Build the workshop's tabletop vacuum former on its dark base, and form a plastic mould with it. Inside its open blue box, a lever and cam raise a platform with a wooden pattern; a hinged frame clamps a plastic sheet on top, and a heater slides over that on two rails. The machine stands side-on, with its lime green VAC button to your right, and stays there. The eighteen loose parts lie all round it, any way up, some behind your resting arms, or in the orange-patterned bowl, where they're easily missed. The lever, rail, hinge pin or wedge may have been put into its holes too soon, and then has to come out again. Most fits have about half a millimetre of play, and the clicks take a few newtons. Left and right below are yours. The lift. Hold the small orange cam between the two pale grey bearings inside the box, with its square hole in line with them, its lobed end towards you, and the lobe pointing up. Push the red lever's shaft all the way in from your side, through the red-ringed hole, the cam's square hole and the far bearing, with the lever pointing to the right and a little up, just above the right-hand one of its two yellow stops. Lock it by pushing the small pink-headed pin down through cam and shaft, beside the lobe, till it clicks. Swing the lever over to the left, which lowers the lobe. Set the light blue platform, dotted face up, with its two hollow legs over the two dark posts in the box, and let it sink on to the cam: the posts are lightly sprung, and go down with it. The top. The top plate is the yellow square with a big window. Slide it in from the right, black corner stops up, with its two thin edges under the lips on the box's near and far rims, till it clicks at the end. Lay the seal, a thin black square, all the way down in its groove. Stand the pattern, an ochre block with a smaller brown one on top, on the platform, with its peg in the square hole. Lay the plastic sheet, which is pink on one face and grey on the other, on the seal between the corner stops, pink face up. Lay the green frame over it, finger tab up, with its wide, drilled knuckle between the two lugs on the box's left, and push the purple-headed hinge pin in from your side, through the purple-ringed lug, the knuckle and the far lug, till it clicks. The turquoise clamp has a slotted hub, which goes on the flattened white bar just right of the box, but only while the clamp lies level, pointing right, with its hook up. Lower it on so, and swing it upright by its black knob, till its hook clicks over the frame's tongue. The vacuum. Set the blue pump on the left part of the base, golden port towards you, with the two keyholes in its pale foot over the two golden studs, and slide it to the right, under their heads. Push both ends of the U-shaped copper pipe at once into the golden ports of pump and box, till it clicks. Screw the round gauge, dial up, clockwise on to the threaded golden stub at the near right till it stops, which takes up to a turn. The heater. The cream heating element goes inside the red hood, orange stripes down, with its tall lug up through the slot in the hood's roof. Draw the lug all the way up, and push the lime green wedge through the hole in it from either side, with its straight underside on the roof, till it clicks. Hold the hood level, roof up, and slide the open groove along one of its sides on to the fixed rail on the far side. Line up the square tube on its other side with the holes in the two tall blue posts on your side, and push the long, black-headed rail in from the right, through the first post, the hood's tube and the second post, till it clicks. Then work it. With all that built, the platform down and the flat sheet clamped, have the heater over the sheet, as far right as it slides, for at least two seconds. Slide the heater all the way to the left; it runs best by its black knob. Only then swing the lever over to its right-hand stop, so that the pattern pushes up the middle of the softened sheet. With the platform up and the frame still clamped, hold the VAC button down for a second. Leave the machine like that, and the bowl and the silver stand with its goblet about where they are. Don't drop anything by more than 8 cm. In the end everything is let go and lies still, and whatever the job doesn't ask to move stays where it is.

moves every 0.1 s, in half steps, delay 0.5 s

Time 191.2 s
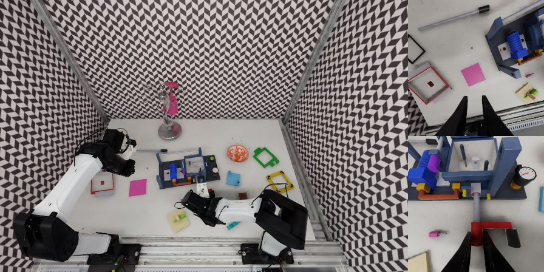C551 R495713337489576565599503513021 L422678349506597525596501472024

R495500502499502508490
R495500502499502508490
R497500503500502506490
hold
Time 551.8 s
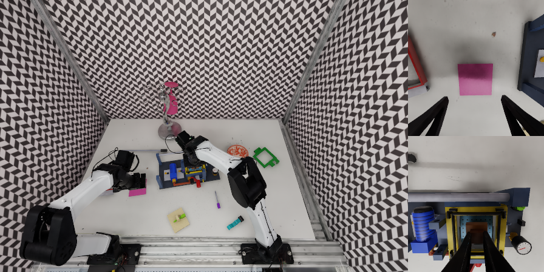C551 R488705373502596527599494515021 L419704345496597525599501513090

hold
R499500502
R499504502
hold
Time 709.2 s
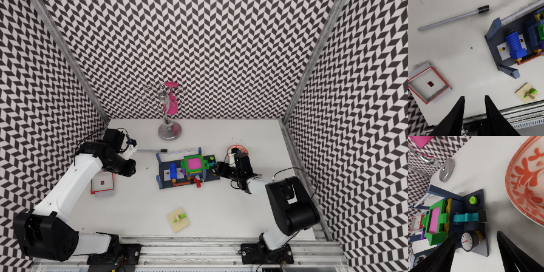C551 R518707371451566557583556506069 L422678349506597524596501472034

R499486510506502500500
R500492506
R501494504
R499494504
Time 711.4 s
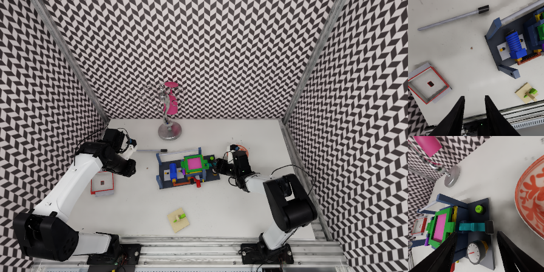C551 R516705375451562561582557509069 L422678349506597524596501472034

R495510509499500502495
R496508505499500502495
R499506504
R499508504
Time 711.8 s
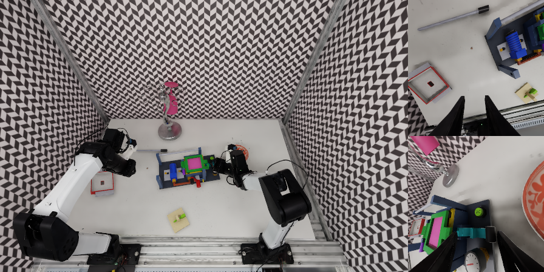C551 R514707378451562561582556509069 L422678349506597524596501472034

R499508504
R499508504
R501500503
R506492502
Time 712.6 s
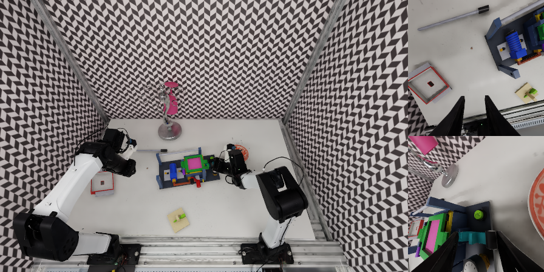C551 R513708379451562561582556509065 L422678349506597524596501472034

R496460494
R497456497
R496460494
R494464492
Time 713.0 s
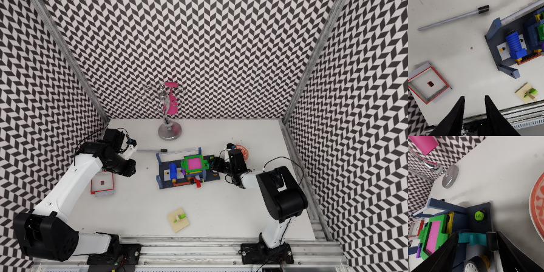C551 R513708380451562561582557509065 L422678349506597524596501472034

R495474490
R497480490
R499486491
R499488491
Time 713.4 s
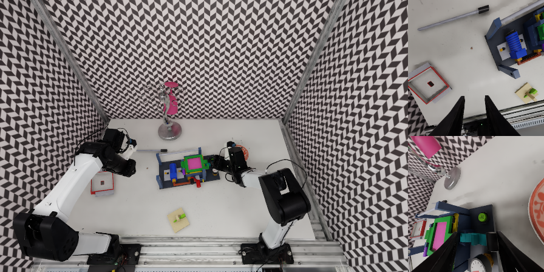C551 R513704380451561562582557509065 L422678349506597524596501472034

R498486493
R498484493
R498486495
R499492497
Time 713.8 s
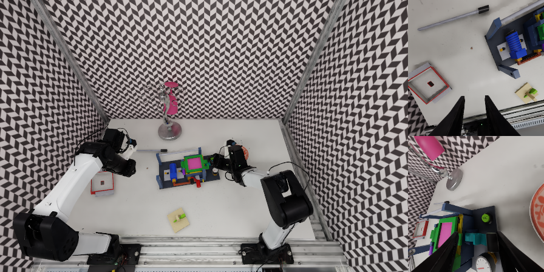C551 R512701380451562561582557509065 L422678349506597524596501472034

hold
hold
hold
hold
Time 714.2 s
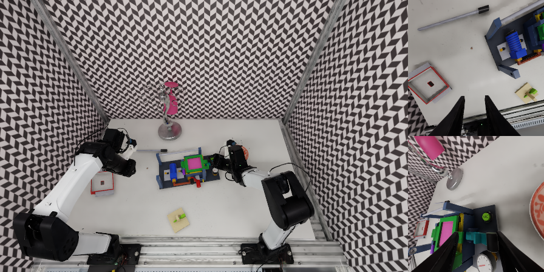C551 R512700379450562561582557509065 L422678349506597524596501472034

hold
R498494499
R496488499
R490480499
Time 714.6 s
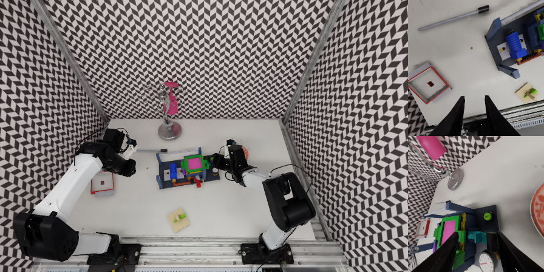C551 R512700379450562561582557509065 L422678349506597524596501472034

R486474497
R484472497
R484476497
R485480495
R484482497
R484484497
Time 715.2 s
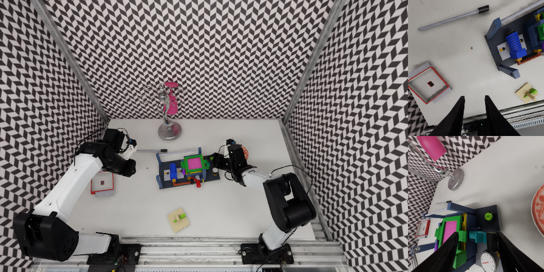C551 R511698379451562561582557509065 L422678349506597524596501472034

R484486497
R484486497
R484486497
R484488499
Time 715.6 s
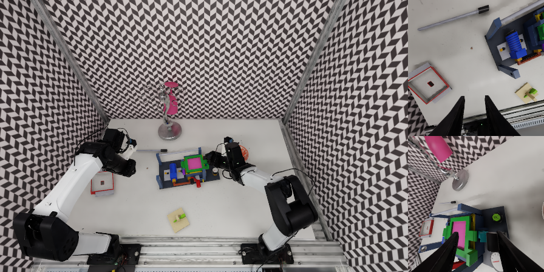C551 R508694379450561561582557510065 L422678349506597524596501472034

R485488499
R485490499
R487492500
R485492499
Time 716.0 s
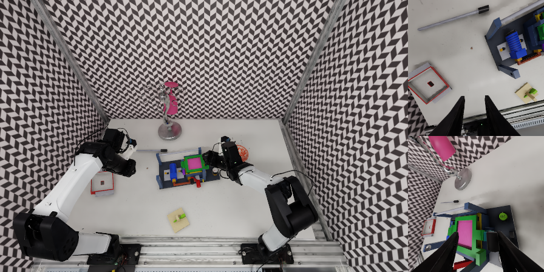C551 R504692378449562560581557510065 L422678349506597524596501472034

R482492498
R478490497
R476492496
R482494498
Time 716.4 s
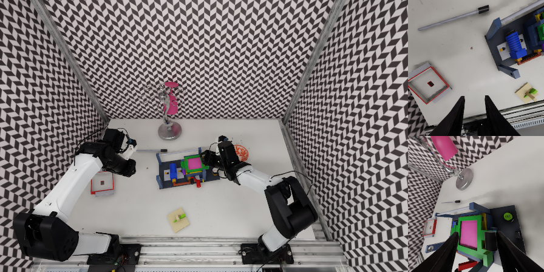C551 R502691377451562561582556509065 L422678349506597524596501472034

R489496501
R489496501
R489498501
R489496501
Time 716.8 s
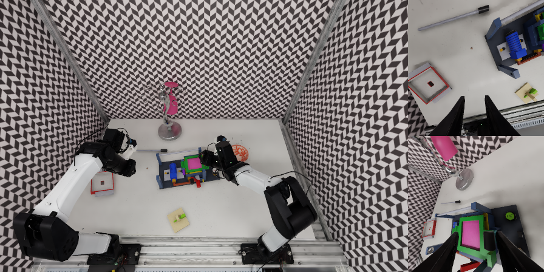C551 R500690377452562561583556508065 L422678349506597524596501472034

R489498501
R489496501
R491498501
R491498501
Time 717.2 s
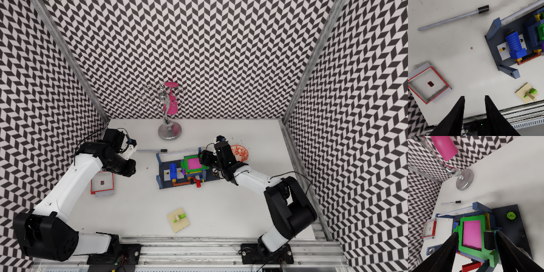C551 R500690377452563562583556508065 L422678349506597524596501472034

R491498501
R491498501
R494498500
R494498500
R494498500
R494498500
R494498500
R494498500
R494498500
R494498500
R494498500
R494498500
R504498501501500503506 L484506509490488503494
R511498504502500501506 L469514521482476509494
R522488491 L454522529475466512488
R536478476 L445524530471460516492
R550474466504492495490 L442526520471458517495
R561470457507480492490 L440526515468458519500
R562482460510468489485 L437528510468460519500
R557496463513460487491 L436530508466460520500
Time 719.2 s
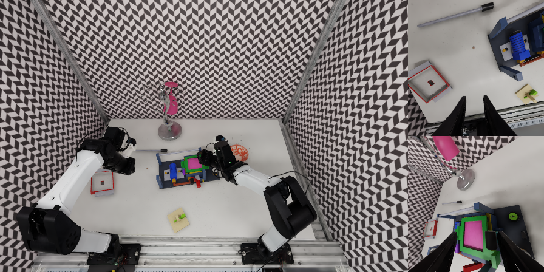C551 R499689377451562562582556508070 L420679351504598520597501477027

R564526463510460482485 L435532503465460522500
R564540461508460482489 L434534501464460524500
R560532455514460484484 L432536496464460526500
R556524454517460487489 L431536491464460526500
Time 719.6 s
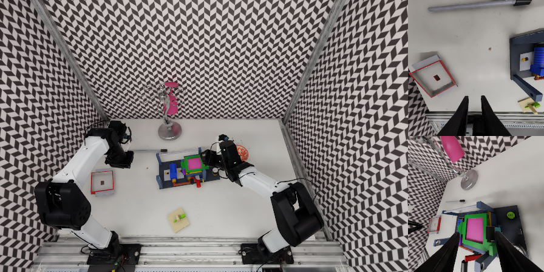C551 R502683374445558560580558517060 L413684358494600506600506495021

R557520450520462490494 L429540486463462528500
R555512449523464495500 L428542482463464528500
R556506447526466498500 L442546472469474523500
R552502448525468500500 L457544464477482518500
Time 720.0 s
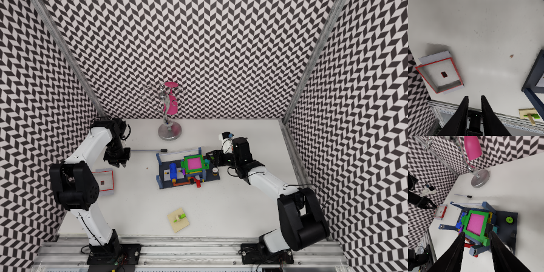C551 R506679372433552553574554540041 L403691363486598489598516513021

R541508455518478498500 L474526466483490511500
R538506456517480500500 L484516473489496507500
R538508456515484501500 L489508483492498506500
R542510457513488500500 L491506484492498506500
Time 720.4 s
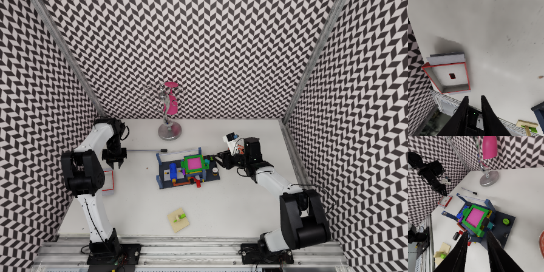C551 R512678368423544546563547562033 L393699365479594472592529527021

R533516465504494499500 L491504484492498506500
R529516465501496498500 L493504485492498506500
R530518468498498499500 L493504485492498504500
R533518471498502499500 L496502486493498502500
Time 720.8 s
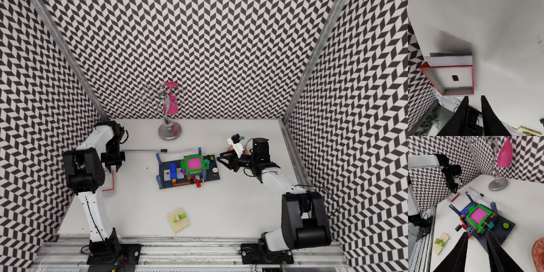C551 R516674364415535540551537578033 L390703362477591466590533529021

R533518471500502500500 L498502489494498500500
R531518471500502500500 L499502491
R531516472500502500500 L501502492
R527518477 L502500494
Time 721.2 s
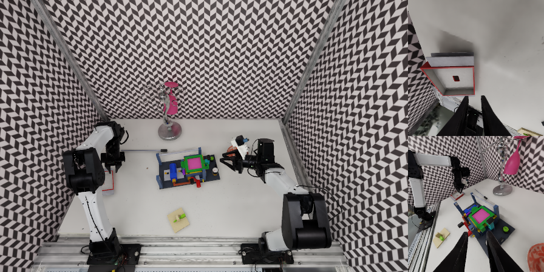C551 R518671361411528536544529585033 L389703362476591466589535529021

R522520480492506497500
R518524483489508496500
R520526486487510495500
R520526486487510495500
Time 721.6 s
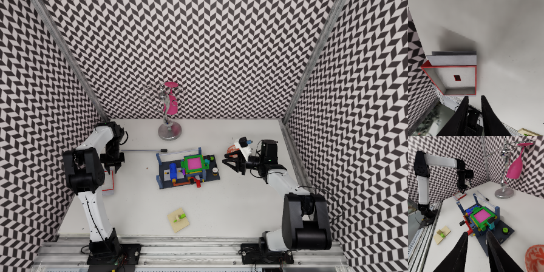C551 R520670358409524534540525588033 L389704361475590464588536530021

R520526486485512495500
R517526489484510497500
R511522493486508497500
R507520498488506498500
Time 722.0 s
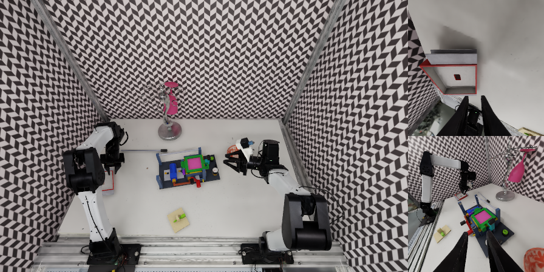C551 R521669357408522532537522590033 L389704360475590463588536529021

R504514499492504497500
R502508501
hold
hold
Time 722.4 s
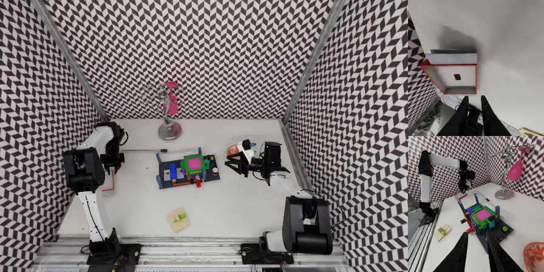C551 R523670356409523534540524589033 L389704360475590463588537529021

hold
hold
L503506499500502500500
L506510496
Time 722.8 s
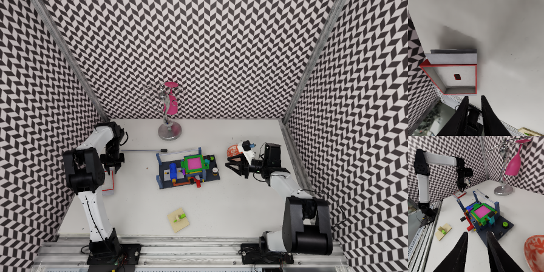C551 R523672356410526535542527587033 L389704360475590463588537529021

L500520494
L495526496
L489530501508502501500
L488528504510502501500
L488516511512502502500
L488510515514502503500
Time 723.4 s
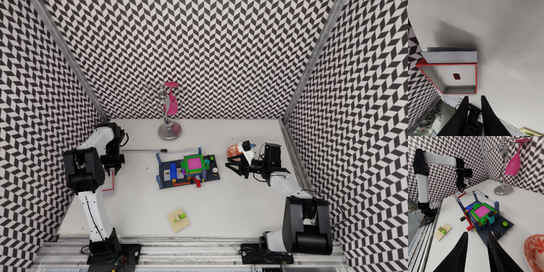C551 R523673356410526535542527587033 L389705358476589461589537528021

L488508515514504503500
L488508511512504502500
L487502513512504502500
L487498514512504502500
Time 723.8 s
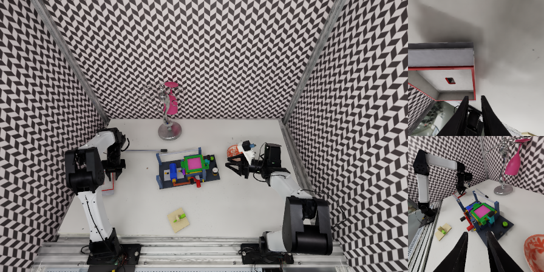C551 R523673356410526535542527587033 L389711355476587458588537528021

L488498515512504502500
L489500513511504504500
L488500511511504504500
L489496513511504504500
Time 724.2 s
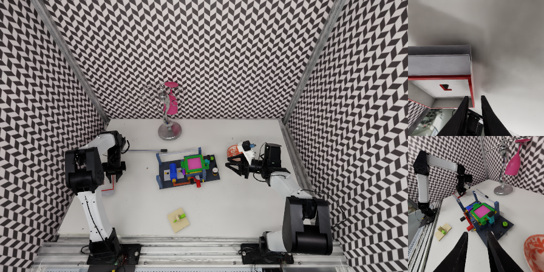C551 R523673356410526535542527587033 L388714354476588458588537528021

L489494513509504503500
L489494513509504503500
L489494513509502503500
L489494513509502503500
